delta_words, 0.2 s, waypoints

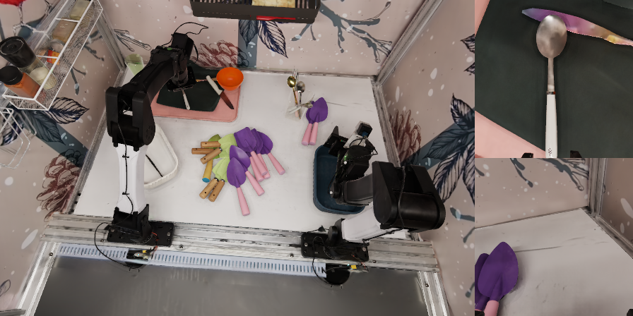R 386 720 460, 32 18 93, 94 7 -33, 88. L -205 736 684, -12 90 41, 95 -2 31, 21. Camera 843, 1 89 45, 100 -1 0

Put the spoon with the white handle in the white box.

L down 6 near 1 tipnear 1 tipleft 1 close 1
